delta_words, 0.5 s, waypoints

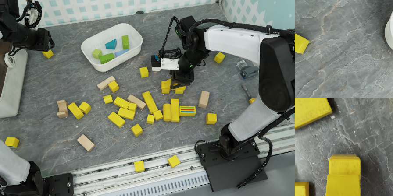R 96 624 421, -34 94 1, 4 1 100, 57. L -354 535 509, 7 85 52, 99 -1 -13, 40. Camera 701, 0 88 48, 100 0 0

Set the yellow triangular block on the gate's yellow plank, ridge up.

R right 40 up 80 near 3 tipaway 1 tipleft 11 open 1 L right 0 close 1
